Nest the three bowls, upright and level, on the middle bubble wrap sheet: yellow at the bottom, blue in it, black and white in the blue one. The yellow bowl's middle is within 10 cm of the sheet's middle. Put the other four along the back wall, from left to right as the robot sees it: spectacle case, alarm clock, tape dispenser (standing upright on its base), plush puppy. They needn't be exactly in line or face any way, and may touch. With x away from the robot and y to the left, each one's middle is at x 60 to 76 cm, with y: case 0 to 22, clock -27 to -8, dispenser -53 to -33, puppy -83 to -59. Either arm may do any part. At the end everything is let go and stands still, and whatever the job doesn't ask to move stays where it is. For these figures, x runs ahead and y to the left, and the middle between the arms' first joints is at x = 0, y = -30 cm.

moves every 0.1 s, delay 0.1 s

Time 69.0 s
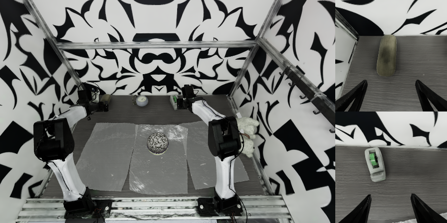C551 R531675406501575566600498500071 L387679409491569571600508505088

R533504468500522498500
R532507467499521497500
R533510465498521497500
R533511464498521497500
R534513461497521497500
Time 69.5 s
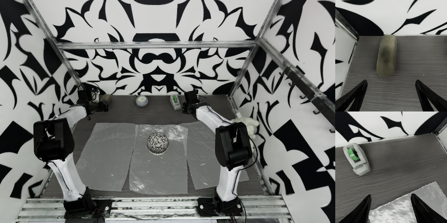C551 R542673393518575564597497476071 L387679409491569571600508505088

R535513460496521496500
R535513460496521496500
R536513459495521496500
R536514457495521496500
R538514456494521495500
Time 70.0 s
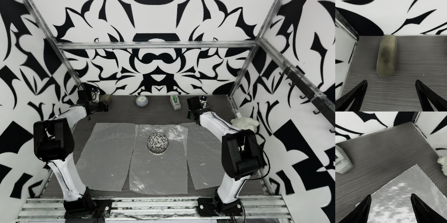C551 R551674380532576557590495456071 L387679409491569571600508505088

R538514455494521495500
R538514455494521495500
R538514454494521495500
R538513454494521494500
R538513453494521494500
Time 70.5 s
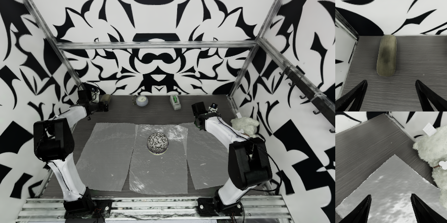C551 R562675366545577546577493437071 L387679409491569571600508505088

R537513453493521494500
R537513452493521494500
R537512452493521494500
R537512450492521494500
R528510462493515494500
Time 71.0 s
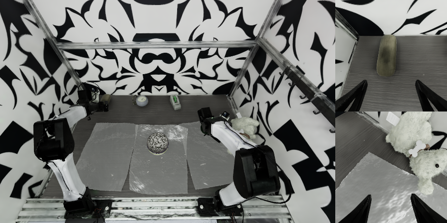C551 R574676352555577532560491420071 L387679409491569571600508505088

R525510464493514494500
R523510465493512494500
R524510464492512494500
R520508470492509494500
R517508474493508495500
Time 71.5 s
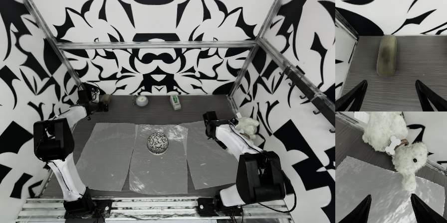C551 R581677342560577522546489412071 L387679409491569571600508505088

R516508475493507495500
R516509474493507495500
R515508476492507495500
R514508477492506495500
R513508478492506495500
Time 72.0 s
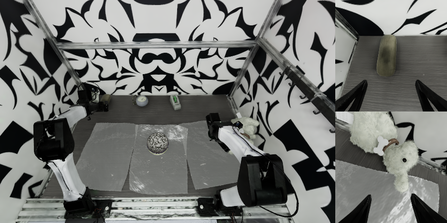C551 R584677338562577517540489409071 L387679409491569571600508505088

R513508478492505495500
R513507478492505495500
R512507480493504495500
R510507482493503495500
R508507484493502495500
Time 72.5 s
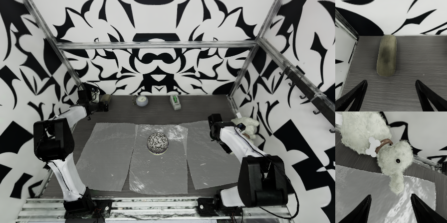C551 R586677336562577514535488407071 L387679409491569571600508505088

R507507485493501495500
R507507486493501495500
R507507486493501495500
R506505489494501496500
R504503492495501497500
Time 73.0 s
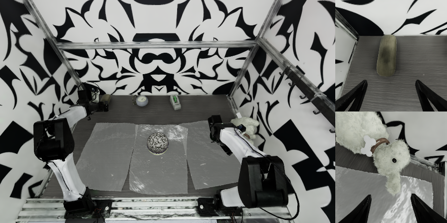C551 R587678333564576512535485407071 L387679409491569571600508505088

R502503495496501498500
R501504497
R500503499
hold
hold
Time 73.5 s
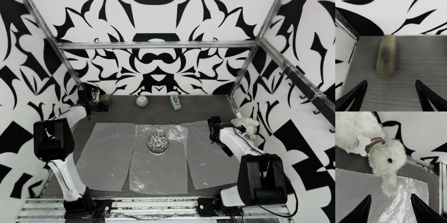C551 R588679332566574508533480408071 L387679409491569571600508505088

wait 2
R505513500501502501500
R509522500501503501500
R512529499501504501500
R510527502501503501500
R508520507503501501500
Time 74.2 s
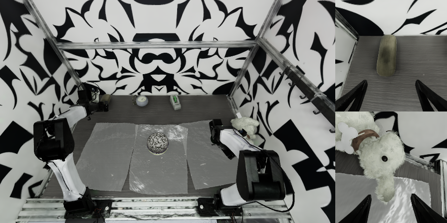C551 R591685329567575503529478407071 L387679409491569571600508505088

R506516509503499501500
R505513508503498501500
R504512507502498501500
R503511506
R503510506
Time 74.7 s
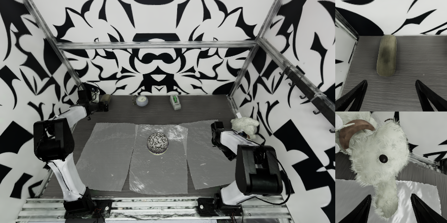C551 R594691330567574503527479406071 L387679409491569571600508505088

R503510505
R503510504
R501507504
R500505504
R499503504
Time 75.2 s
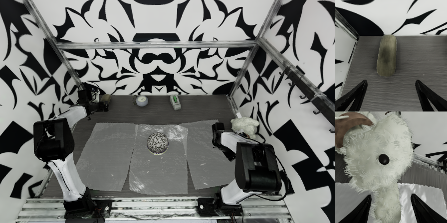C551 R596694330567574503527479406071 L387679409491569571600508505088

R499503503
R499503502
R499503502
R499503502
R499502502
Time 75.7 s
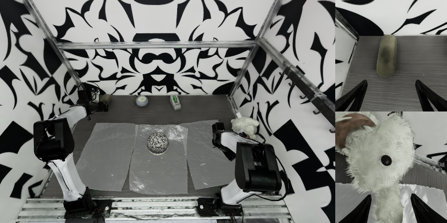C551 R596694331567574504528480406071 L387679409491569571600508505088

R498502501
R498502500
R498501500
hold
hold
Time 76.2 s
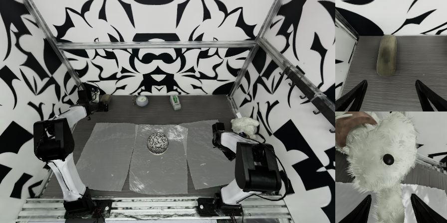C551 R595694331566575504529480406071 L387679409491569571600508505088

hold
R500500500500500500460
R500500500500500500460
R500500500500500499460
R500499500500500499466
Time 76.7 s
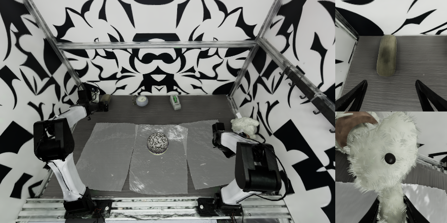C551 R595694331566575504529480406032 L387679409491569571600508505088

R500500500500500500471
R501500500500500500472
R501500500500500499472
R497493500
R493487500
R489477499
R484467499
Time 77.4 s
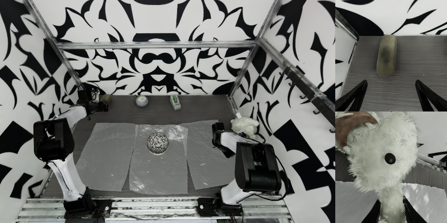C551 R595694331566575504529479407030 L387680409491569571600508505088

R483462499
R486459501504502499490
R493468501505503499490
R498478500505504499490
R500485500504503498490
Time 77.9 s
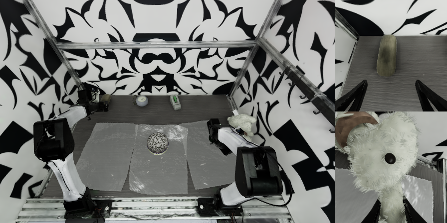C551 R589685331565576503531477408030 L387680409491569571600508505088

R501487502505502498490
R501487505506502498490
R501487506506502498490
R501488506506501498490
R501490506505501498490
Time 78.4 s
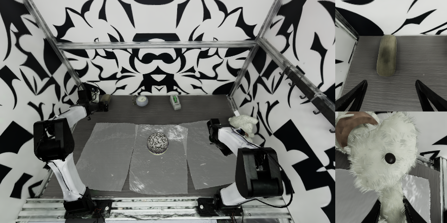C551 R588684330565576502529478407030 L387680409491569571600508505088

R502494503503500498490
R502497502
R503498501
R502498501
R502498501
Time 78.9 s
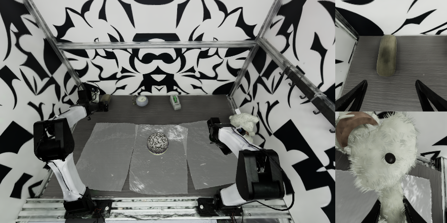C551 R588682331565576504528480406030 L387680409491569571600508505088

hold
hold
hold
hold
hold
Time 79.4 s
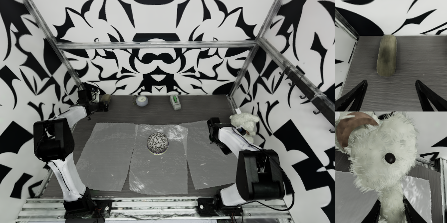C551 R589682331566575504528480406030 L387680409491569571600508505088

R502500513500492500490
R504500526500485500490
R506499537500479500490
R506499543500476500490
R506500546500474500490
R504502550500472502490
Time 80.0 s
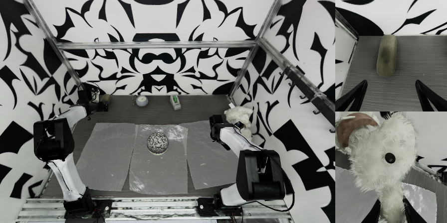C551 R591680340566573516545479413030 L387680409491569571600508505088

R502504552500470503490
R501505555500469503490
R499505557501468504490
R498503560503468504490
R497500562504468504490
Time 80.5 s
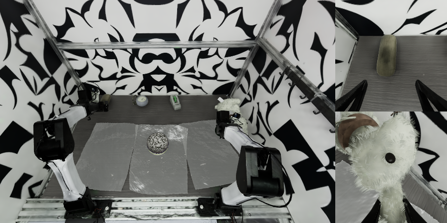C551 R595681354559574532569475432030 L387680409491569571600508505088

R497498564505467504490
R496498564506466505490
R496497563506466505490
R495497562506466505490
R493496563507465505490
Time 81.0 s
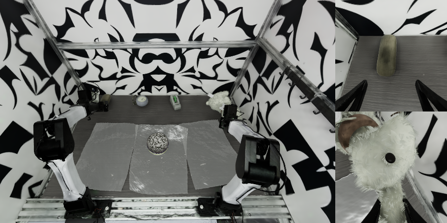C551 R598681370545575547587475457030 L387680409491569571600508505088

R492496562507465505490
R492496560507465505490
R491503556507466505490
R490508549507468505490
R488513541506472505490
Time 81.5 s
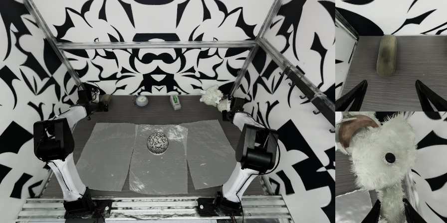C551 R601682388528576559596475486030 L387680409491569571600508505088

R486511533506477506490
R486508526507482506490
R487506522508487506490
R489507519508490506490
R490508518508491506490
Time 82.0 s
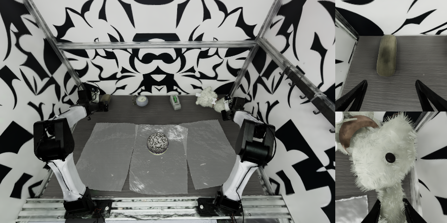C551 R601687394518577561597476502030 L387680409491569571600508505088

R490510517508492507490
R490510516507492507490
R490512515507492507490
R490512513506492507490
R489510512506492507490
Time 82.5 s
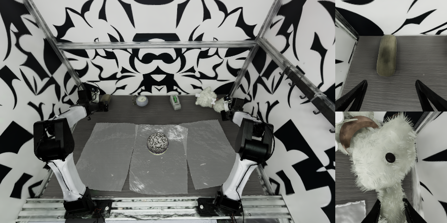C551 R601689395518576562597475502030 L387680409491569571600508505088

R489508511506493507490
R489508510505493507490
R489508509505493507490
R489508509505493507490
R489507508505493507490
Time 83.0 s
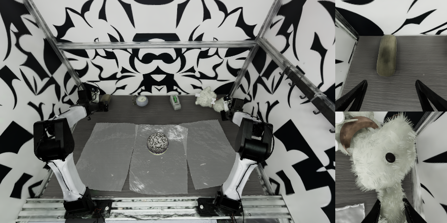C551 R601690397517575564597476503030 L387680409491569571600508505088

R489505505503494506490
R490502504502495505490
R491500503502496503490
R494499502501497502490
R497498501
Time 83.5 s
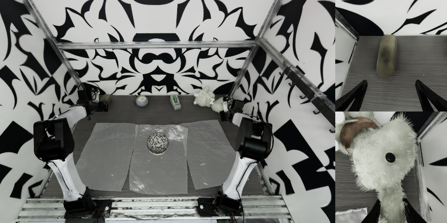C551 R599692398510574567598481507030 L387680409491569571600508505088

R499498501
hold
hold
hold
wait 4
R500499500500501500532
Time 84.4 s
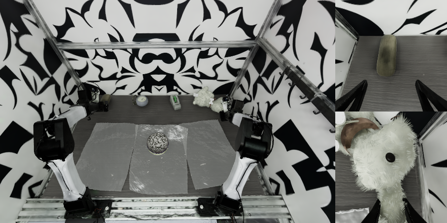C551 R598692398509573567598481508030 L387680409491569571600508505088

R501498500500501500532
R501498500500501500526
hold
R500503497
R499503497
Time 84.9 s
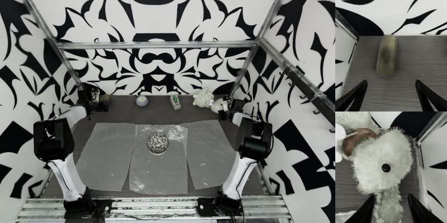C551 R599691399509573568598481508060 L387680409491569571600508505088

R500503497
R499489489
R498476481
R490463469499500501500
R484455461501501502500
R484466465500501503529
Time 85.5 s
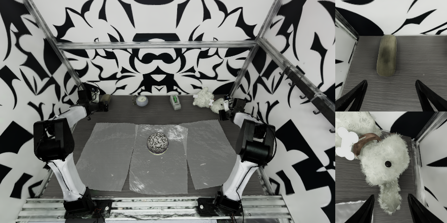C551 R597684395509573568598481507060 L387680409491569571600508505088

R486484474499501503529
R489500481497501504516
R490509482495500504500
R490505484496500503500
R490497486
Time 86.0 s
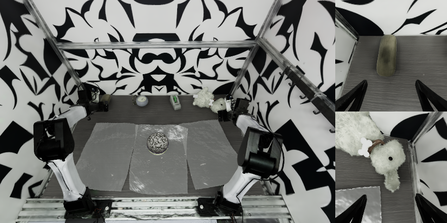C551 R594677387509572569599483505088 L387680409491569571600508505088

R489494487500500502500
R490495489
R491499491
R493501493
R494502493
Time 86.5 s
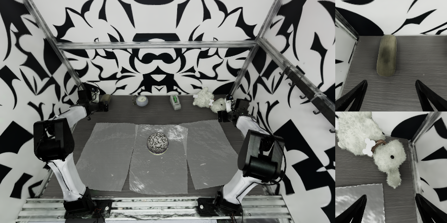C551 R593675385509572569599485504088 L387680409491569571600508505088

R494501494
R495501494
R495501495
R497500497
R498501498
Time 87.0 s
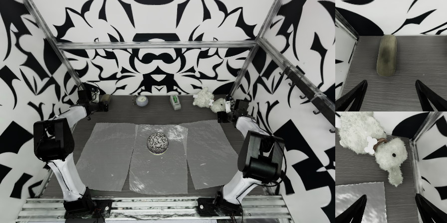C551 R592675384508572569599485504088 L387680409491569571600508505088

hold
hold
hold
hold
hold
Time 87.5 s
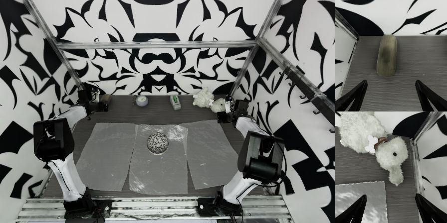C551 R591675383508573568599485504088 L387680409491569571600508505088

hold
hold
hold
hold
hold
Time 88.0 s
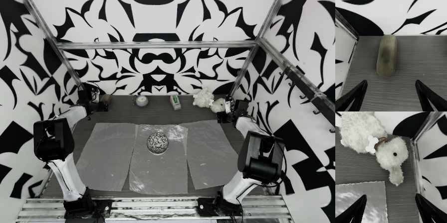C551 R591675383508573568599485504088 L387680409491569571600508505088

hold
hold
hold
hold
hold
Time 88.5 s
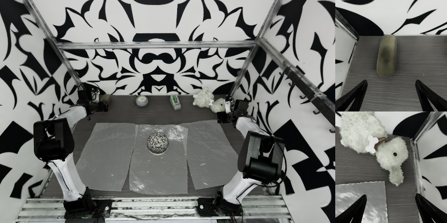C551 R591675383508573568599485504088 L387680409491569571600508505088

done
